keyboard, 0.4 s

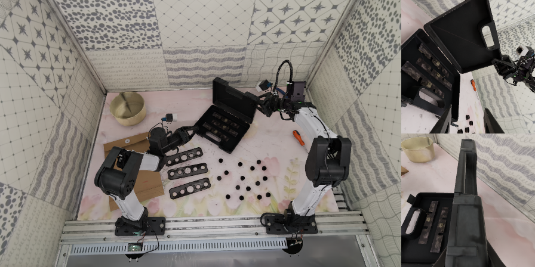R 227 781 622, -71 48 52, 58 -3 81, 31. L -46 832 512, 80 11 59, 33 -90 -27, 38. Camera 977, -2 86 51, 100 2 0

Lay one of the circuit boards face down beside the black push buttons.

R> d1 s1 z43 L> a5 f1 s8 k11 e1 l10 z12
